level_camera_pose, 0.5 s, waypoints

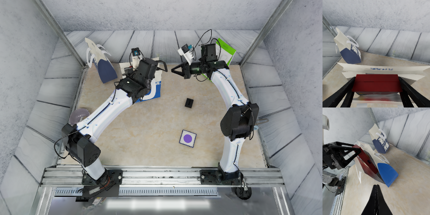R 64 601 494, -92 35 17, 33 48 81, 0. L -111 563 478, -23 44 87, 97 1 25, 82. Camera 850, 0 90 43, 100 0 0
R516650374408535517533548581000 L472641369477544587597501525082

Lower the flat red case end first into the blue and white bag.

L473641369477545587597501525091
